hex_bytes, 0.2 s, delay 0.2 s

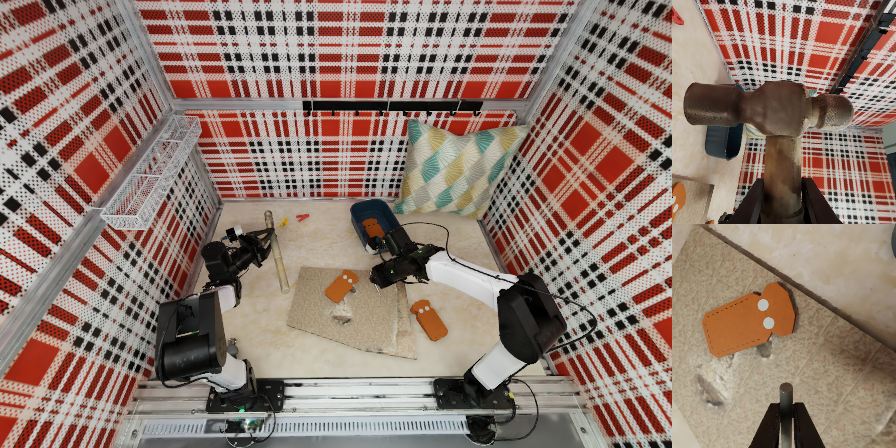R 131 783 433, -43 87 23, 82 26 51, 8. L -190 663 515, 63 3 78, -2 -100 6, 22. Camera 884, 1 76 64, 100 -1 0

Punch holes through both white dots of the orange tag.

8AE78D7E49ABA3863AFFF7228088507F67687F8FFF
